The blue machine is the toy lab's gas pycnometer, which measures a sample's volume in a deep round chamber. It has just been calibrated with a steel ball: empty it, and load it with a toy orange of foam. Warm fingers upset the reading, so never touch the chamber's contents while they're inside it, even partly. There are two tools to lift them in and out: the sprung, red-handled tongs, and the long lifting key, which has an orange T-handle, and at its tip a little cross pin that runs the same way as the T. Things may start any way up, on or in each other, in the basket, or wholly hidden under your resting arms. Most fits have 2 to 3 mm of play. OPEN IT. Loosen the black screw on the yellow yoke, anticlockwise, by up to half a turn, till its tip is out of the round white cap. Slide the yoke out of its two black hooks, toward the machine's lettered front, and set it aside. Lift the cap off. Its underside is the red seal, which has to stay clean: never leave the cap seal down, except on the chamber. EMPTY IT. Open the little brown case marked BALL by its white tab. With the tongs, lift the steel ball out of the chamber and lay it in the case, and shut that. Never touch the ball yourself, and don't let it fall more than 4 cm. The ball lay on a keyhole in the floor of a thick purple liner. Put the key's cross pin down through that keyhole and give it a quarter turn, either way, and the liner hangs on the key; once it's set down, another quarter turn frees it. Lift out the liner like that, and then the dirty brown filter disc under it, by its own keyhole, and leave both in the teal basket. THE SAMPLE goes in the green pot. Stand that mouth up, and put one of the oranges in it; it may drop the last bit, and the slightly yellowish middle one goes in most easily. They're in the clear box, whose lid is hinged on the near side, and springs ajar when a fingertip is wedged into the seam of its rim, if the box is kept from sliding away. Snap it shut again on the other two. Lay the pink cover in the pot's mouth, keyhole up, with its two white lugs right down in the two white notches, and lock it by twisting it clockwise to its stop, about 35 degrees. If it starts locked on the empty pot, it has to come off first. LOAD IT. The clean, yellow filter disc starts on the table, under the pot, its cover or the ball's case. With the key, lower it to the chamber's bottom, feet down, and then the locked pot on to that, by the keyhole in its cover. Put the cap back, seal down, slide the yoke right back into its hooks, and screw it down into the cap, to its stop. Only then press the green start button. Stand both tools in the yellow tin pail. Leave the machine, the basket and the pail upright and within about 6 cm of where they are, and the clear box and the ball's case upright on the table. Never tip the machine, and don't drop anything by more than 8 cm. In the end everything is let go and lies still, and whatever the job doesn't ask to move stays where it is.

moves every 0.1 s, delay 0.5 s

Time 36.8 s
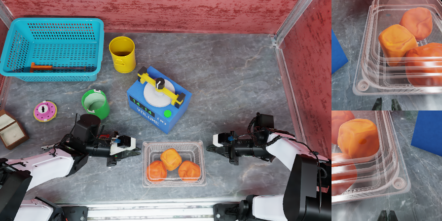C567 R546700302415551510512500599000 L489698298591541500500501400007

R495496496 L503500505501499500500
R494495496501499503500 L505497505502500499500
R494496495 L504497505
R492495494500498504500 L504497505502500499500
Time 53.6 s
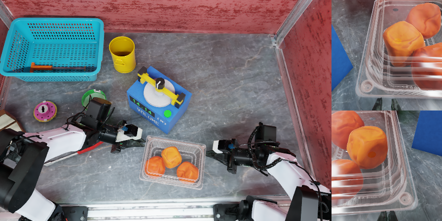C567 R545699297415549520522499597000 L493700305590542486485500401007

R497496499500499503500 L506491497501504496500
R496496499500499503500 L506491497501503496500
R496496499500499503500 L506491496501503496500
R497496499500499503500 L506491496501503496500
R496495499500499504500 L507490497503504495500
R495494498500498504500 L508489497504504495500
R495494498500498505500 L509487498509505493500
R494493498500498505500 L511486499514505491500
R494493498501498505500 L511485499519505491500
R494493498501498504500 L510485499523505490500
R494493498501498504500 L510485499526505491500
R494493498501498504500 L510485498527504491500
R494493498501498504500 L509487497526504492500
R494493498501498504500 L508489496524504493500
R494493498501498504500 L507492495518504495500
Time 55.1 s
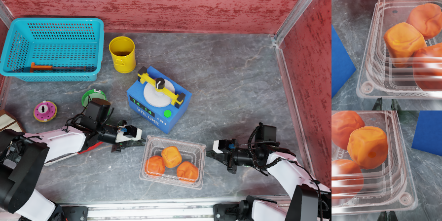C567 R545699297415548520523500597000 L493699306591540490485511402007

R494493498501498504500 L506495493514504496500
R494493498501498504500 L506495493510503497500
R494493498501498504500 L506495493508503498500
R494493498501498504500 L506496493506503498500
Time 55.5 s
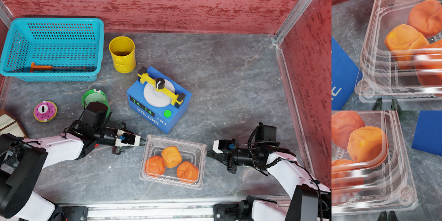C567 R545699297415548520523500597000 L493698306593538496485528405007

R494493498501498504500 L506496493505503499500
R494493498501498504500 L506496493505503499500
R494493498501498504500 L506496493505503499500
R494493498501498504500 L506496493505504499500
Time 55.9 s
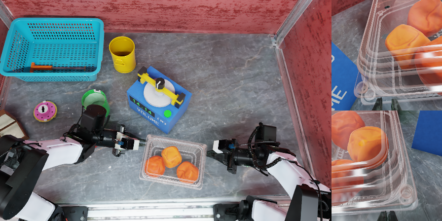C567 R545699297415548520523500597000 L493698306593536499485535408007

R494493498501498504500 L506496493504504499500
R494493498501498504500 L506496493504504499500
R494493498501498504500 L506496493504503499500
R494493498501498504500 L506496493504503499500
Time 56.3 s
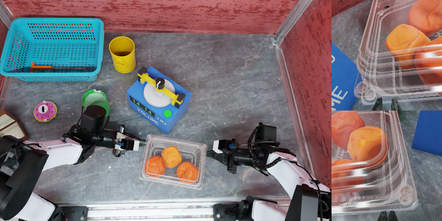C567 R545699297415548520523500597000 L494698306593536499485536408007

R494493498501498504500 L506496493504503499500
R494493498501498504500 L506496493504503498500
R494493498501498504500 L504498492498503501500
R494493498501498504500 L503500490492502503500
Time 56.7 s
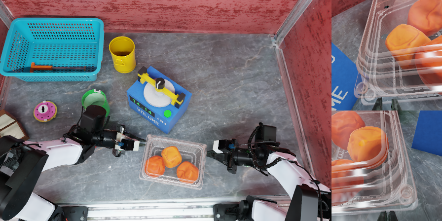C567 R545699297415548520523500597000 L494698306593536500485537408007

R496492495499498504500 L502500490484501505492
R497491491498498504500 L502501490477500507492
R501487489497498503500 L502498492473499508500
R504483488498498502500 L502497492471499508500
R510481491499499499500 L500493493473498508500
R514481494500500496500 L494492498476496508500
R517482496501500494500 L492483494482496507500
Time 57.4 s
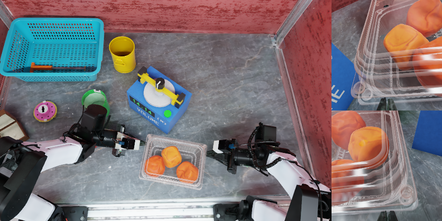C567 R545698296414547518522502598000 L494697305592540496484525405000

R518484496501500493500 L492473490489497505500
R517489498501500492500 L491464485494497503500
R515493499501500492500 L491461482497497502500
R511498498500500492500 L491466479497497502500
